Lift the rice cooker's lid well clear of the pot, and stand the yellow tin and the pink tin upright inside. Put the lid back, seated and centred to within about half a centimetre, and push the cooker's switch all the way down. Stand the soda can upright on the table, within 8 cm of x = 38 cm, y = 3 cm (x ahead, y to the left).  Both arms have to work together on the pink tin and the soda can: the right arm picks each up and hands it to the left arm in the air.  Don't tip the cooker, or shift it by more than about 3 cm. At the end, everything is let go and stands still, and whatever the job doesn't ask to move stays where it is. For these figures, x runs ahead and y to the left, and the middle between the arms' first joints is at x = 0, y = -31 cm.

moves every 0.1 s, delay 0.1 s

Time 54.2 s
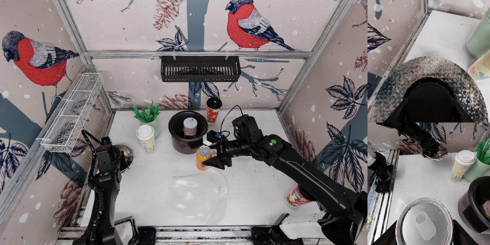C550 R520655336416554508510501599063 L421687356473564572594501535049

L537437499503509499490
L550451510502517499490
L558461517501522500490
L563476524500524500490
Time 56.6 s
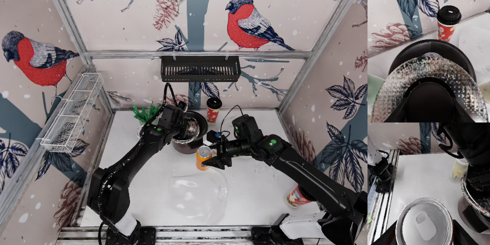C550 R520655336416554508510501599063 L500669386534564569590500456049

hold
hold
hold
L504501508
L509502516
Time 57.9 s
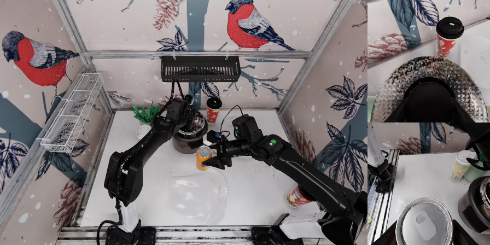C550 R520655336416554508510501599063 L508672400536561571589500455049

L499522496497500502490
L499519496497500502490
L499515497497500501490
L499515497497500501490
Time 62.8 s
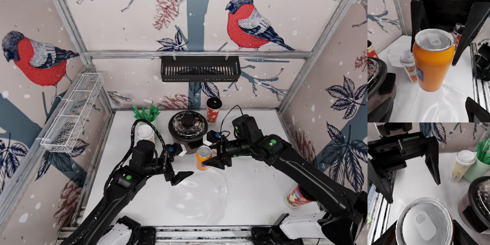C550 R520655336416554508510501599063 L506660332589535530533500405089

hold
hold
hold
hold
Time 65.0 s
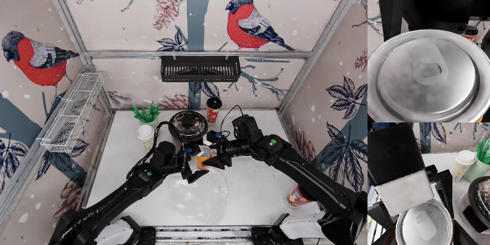C550 R520655336416554508510501599063 L522666336589534532532505405089

L501498501
L500497501
L500497500
L500497500
L500498500
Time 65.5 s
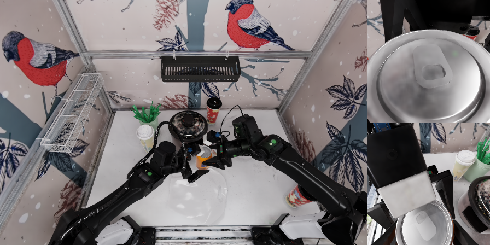C550 R520655336416554508510501599063 L522666337588534532532505406089

hold
hold
hold
L500499500500501500460
L500500500500501500460
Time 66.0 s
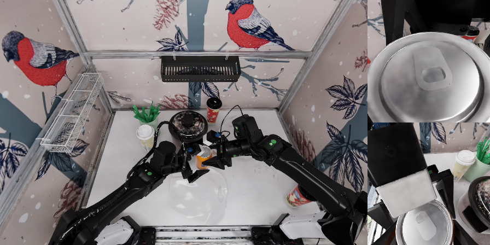C550 R520655336416554508510501599063 L522666337588534532532505406081

L501500499500501500460
L501500499500501500460
L501500499500501500460
L500500500500500500460
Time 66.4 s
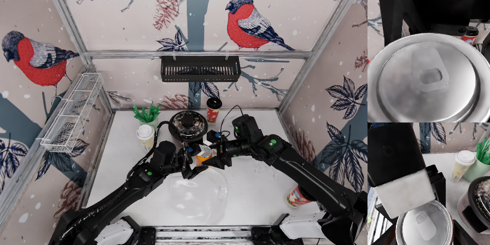C550 R520655336416554508510501599063 L522666337589533532532505405061

hold
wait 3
R500501499500500500518
R500501499500500500518
R500501500500500500516
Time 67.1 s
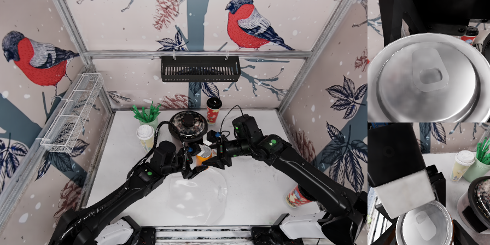C550 R519654336416554508510501599071 L522667337588534532532504405061

R501503499 L500495500
R502504498 L501491501503500498490
R502504498 L501491501503500498490
R511505493498498498500 L492493493501502499490
R521507488497496497500 L483496486500504500490
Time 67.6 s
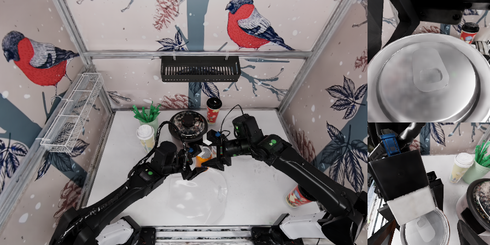C550 R519654336415553508510500600079 L522668336588537531532503405061

R535503488498496499500 L465495488501500499490
R546500490500497502500 L449497494502493498490
R546506513500501504500 L437513508501483499490
R540513535498505506500 L434526518499476500490
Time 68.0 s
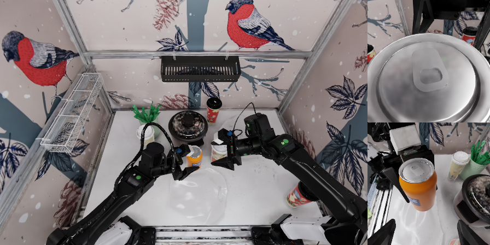C550 R530651337414551510511498599079 L510663336587531538538506408061

R530522554496506507500 L434537525497471500490
R523528563494506508500 L434540530497467499490
R518529566495505510500 L432535532499464498490
R517523568498506511500 L430527534502462498490
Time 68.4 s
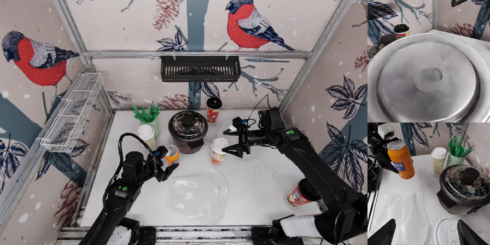C550 R542657355413545518522503597079 L488675343571533562565504424061

R517518569501505512500 L427521534504461498490
R516515570502505513500 L425519533506460498490
R515520570502504513500 L422517530506459498490
R514526568502503513500 L420516528506458498490
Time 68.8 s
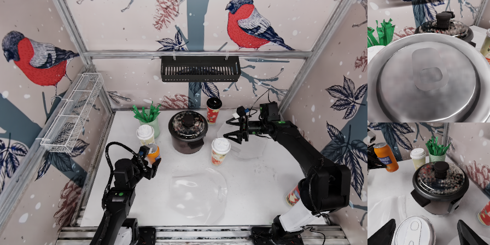C550 R549665378410536525530507595079 L465685353541534585590503456061

R510536562502501513500 L418511528507458498490
R506544557503500512500 L417507528509458498490
R496555543501498510500 L424505535510462498490
R489563533500498508500 L431504540511466499490
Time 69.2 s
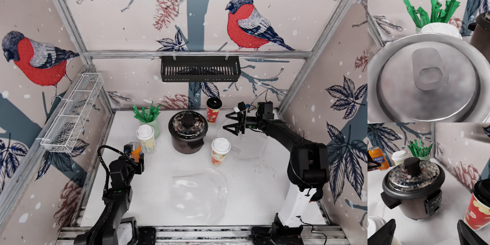C550 R553678397408526528532510594079 L441694361504536593600501495061

R482558520500498505500 L453510536510477500490
R477551513500499503500 L469510531512486501490
R475541503498498502500 L482509518510492502490
R477539499496498501500 L488512508507494501490
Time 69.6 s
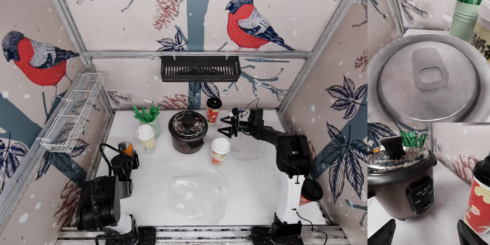C550 R549695405406521527530512595079 L430708370487540591599500515061

R488532498495500500500 L491500504507495501490
R496527498495501499500 L492492503507496501490
R500521498495502499500 L492489501506496501490
R500520498495502499500 L493491500505496501490
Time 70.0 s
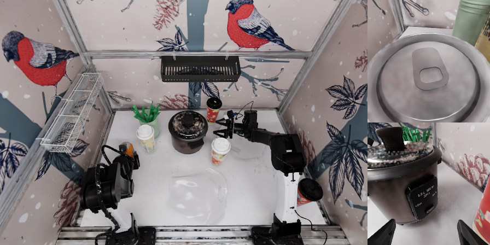C550 R544699405405520524527512596079 L429712372485538591599500516061

R500520498495502499500 L493494499504496501490
R500521497494502498500 L493495498503496501490
R500520498495501498500 L494497498502497501490
R500515499496501499500 L496501497
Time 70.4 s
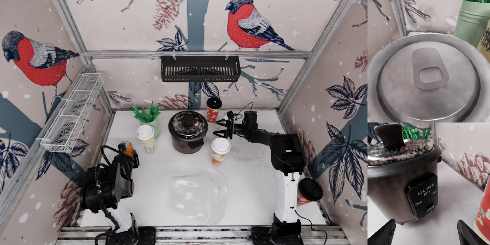C550 R544701404405520525528513595079 L428709372483534593598500518061

R499509499497501499500 L498503497
R499503499 L500504497
L501504498
L501503499
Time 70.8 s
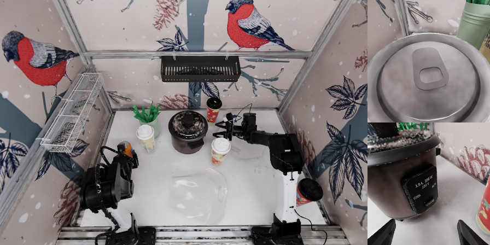C550 R544704404406522525529516594079 L427709372482534592598500519061

hold
hold
R500498500
R500498500
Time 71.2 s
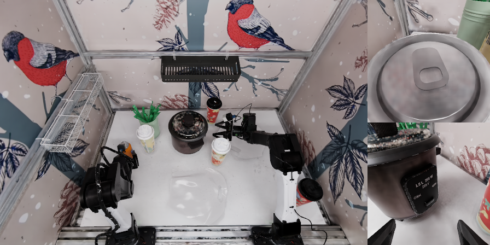C550 R544704404406522525529516594079 L427710372482534592598500519061

R500498500
R500498500
R500498500
R500498500
R500498500
R500498500
R500498500
R500498500
hold
R495498504500500500460 L500501501501500500490
R489499508500501500460 L500502502502500500490
R484500511500501500460 L500505502
R480502514501501500460 L500506501
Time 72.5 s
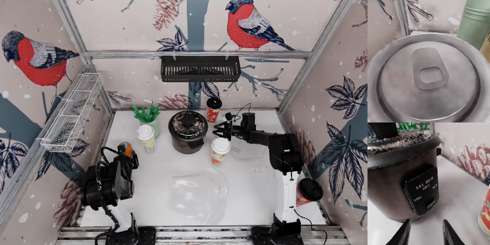C550 R542703404406522525529517594036 L427711372482534592598500519061

R480506516501501500469 L500506501
R482509517500502500494 L500505501
R483508515 L500504501
R483505513502502500500 L500503501
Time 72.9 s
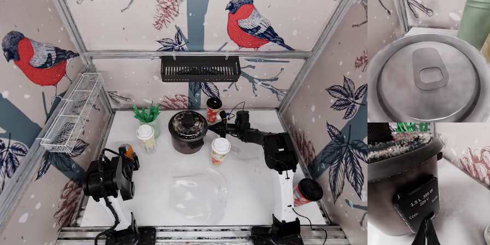C550 R536704407405522524528517594000 L427716372482535592598500519061

R485504508 L500502501
R487505504503501500500 L500502501502500500490
R492509503 L500503501
R496513504 L500504500500500500490
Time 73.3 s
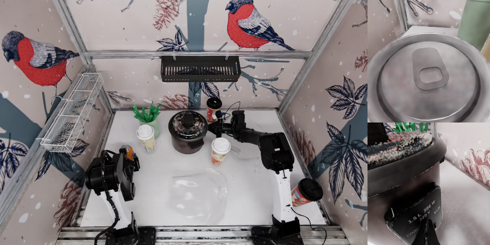C550 R530704408405522524528516595000 L427718372482534592598500519061

R499517504 L500504500
R501520504 L500504499
R501520503 L500505499
R501519503 L500505499
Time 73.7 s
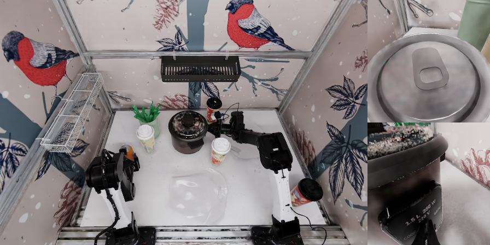C550 R530706408405521524528515595000 L427717372482533593598500519061

R501520502 L500504499
R501521502 L500505499
R501518501 L500505499
R501516501 L500504499
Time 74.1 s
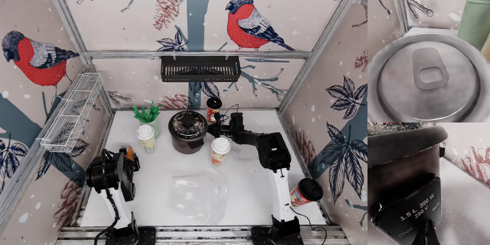C550 R530708409405521525528514595000 L427717372482533593598500519061

R501516500 L500504499
R501516500 L500504499
R502516500497501499500 L500504499
R502516500497501499500 L500504499
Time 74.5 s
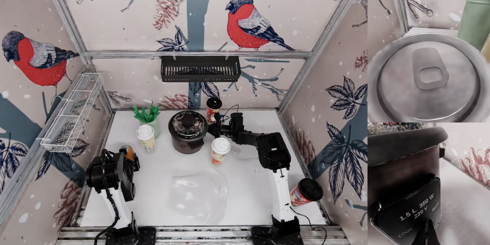C550 R529708409405520525528513595000 L427717372482533593598500519061

R501515500497501499500 L500504499
R501514499497501499500 L500504499
R501510500497501499500 L500504499
R501510499497501498500 L500504499
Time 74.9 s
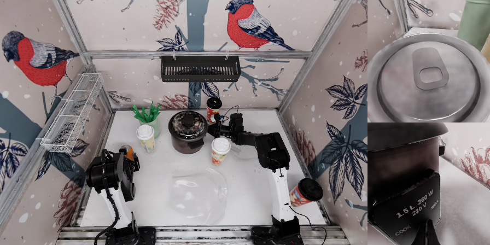C550 R529709409405520525528513595000 L427717372482533593598500519061

R501509499497500498500 L500504499
R501509498497500499500 L500504499
R501509498497500499500 L500504499
R501508498497500499500 L500504498
R501509498497500499500 L500504498
R501509498497500499500 L500504498
R501509498497500499500 L500504498
R501509498497500499500 L500503498
R501509498497500499500 L500503498
R501509498497500499500 L500504498
R501509498497500499500 L500503498
R501509498497500499500 L500503498
R501509498497500499500 L500503498
R501509498497500499500 L500503498
R501509498497500499500 L500503498
R501509498497500499500 L500503498499500500526
R501509498497500499500 L500503498499500500526
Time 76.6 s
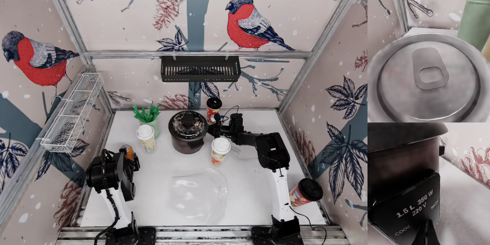C550 R529709409405520525528513595000 L427718372482533593598500519062

R501509498497500499500 L500503499499500500523
R501509498497500499500 L500496502
R501509498497500499500 L500491503504500501500
R501509498497500499500 L500491504504500501500
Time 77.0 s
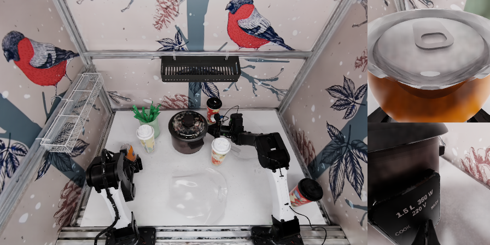C550 R529709409405520525528513595000 L427721371482537591598500519085

R503502498496500498500 L501494496500500500500
R504496498495500498500 L503498489495500499500
R511486495496499499500 L505494481493500498500
R518477493498498499500 L505490478491500498500
R529473488 L506489476490500498500
R540468484 L506492475488500497500
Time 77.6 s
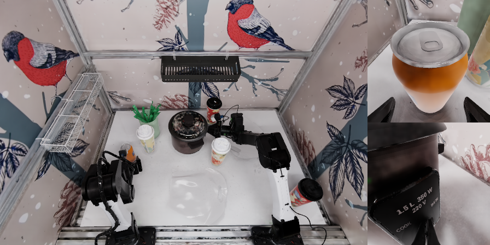C550 R531710408406522524528516595000 L428716366482540590598500519085

R540463487502499501500 L506496474486500497500
R534451492508498503500 L506499473484500496500
R517443497512497504500 L506499473484500496500
R505444498514495504500 L506495474484500496500
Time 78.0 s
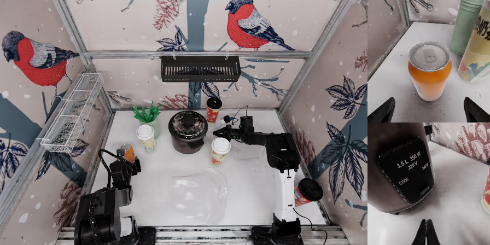C550 R545713405408528526534526590000 L429708360482544588598501520085

R497450498513494504500 L504485480488500497500
R496454498513495504500 L503475484491500498500
R496454499513495504500 L502475489495500498500
R496454500513495504500 L502477493497501499500
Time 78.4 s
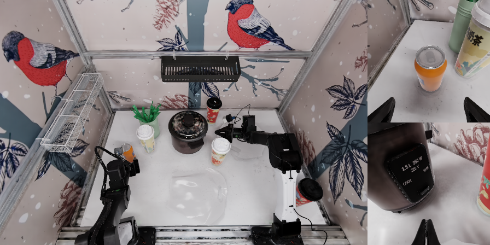C550 R547711405408528526533525591000 L430699356482549585598501520085

R496456500513496504500 L502488495497501499500
R497464501511497503500 L503495497
R498477502507498502500 L502496499
R499492501503499500500 L502493501
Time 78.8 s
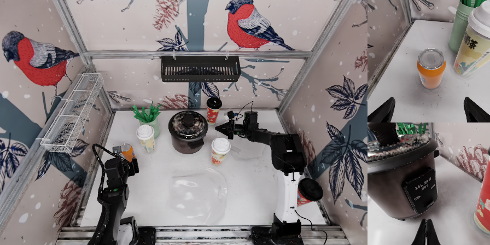C550 R546700404406522525529517594000 L430697354482552584598501520085

R500502502 L502491502
R500504502 L502490503
R500504502 L501490503
R500505501 L501492502
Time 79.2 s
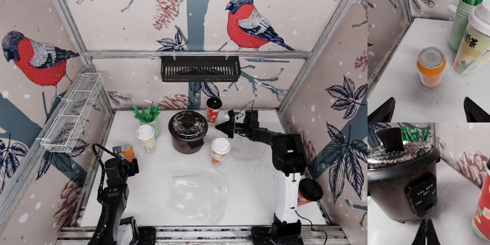C550 R545698405405521525528514595000 L430696354483552583598501520085

R500505501 L501496501
R501505501
R501505501
R501505501
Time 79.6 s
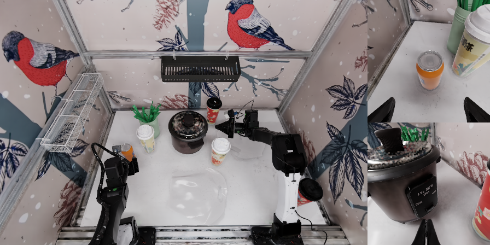C550 R545698404405521524528515595000 L430695354483551584598500519085

R501505501
R501505501
R501504501
R501504501
R501504501
R500504501
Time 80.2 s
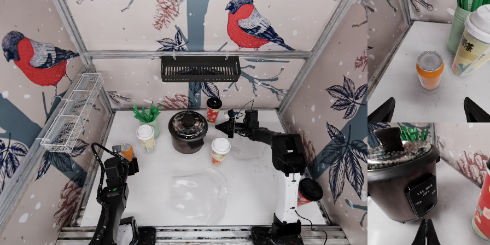C550 R545698405406522525528515595000 L430695354483551584598500519085

R500504500
R500503500
R500502500
hold
